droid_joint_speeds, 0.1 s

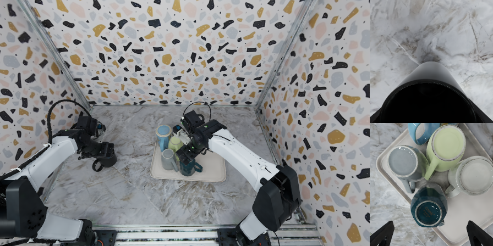R joints 34 95 83 -61 -5 -10, 299 -89 158, 21 22 -95, 71 -71 -1, 94. L joints 0 89 65 -50 -1 1, 328 309 103, 29 0 -96, 1 -100 0, 80. Camera -59 -55 792, 64 -2 -77, -1 -100 2

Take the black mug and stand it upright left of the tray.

[0.05, -0.05, -0.27, 0.27, 0.01, 0.07, 0.00, 0.01, 0.03, -0.13, 0.16, 0.00, 0.01, 0.59]
